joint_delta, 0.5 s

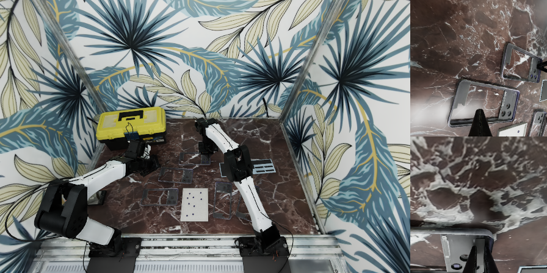R joints 26 150 138 -81 1 22, 439 -84 18, -4 -2 -100, 7 -100 2, 8. L joints -15 88 50 -19 15 -38, 343 167 77, 42 -39 -82, 20 -84 50, 0. Camera -110 -61 878, 62 -1 -78, -1 -100 0

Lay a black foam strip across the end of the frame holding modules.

R501492494514502505497
